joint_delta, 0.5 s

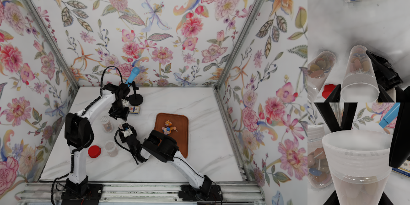R joints 58 142 66 72 27 2, 362 137 42, 86 51 -5, 51 -86 1, 54. L joints -24 122 113 -83 1 -11, 369 139 125, -2 1 -100, -22 -97 0, 55. Camera -130 -66 898, 63 1 -78, 1 -100 -1

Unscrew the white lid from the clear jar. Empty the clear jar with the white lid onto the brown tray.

R500501500502500503491 L503496496503507032490
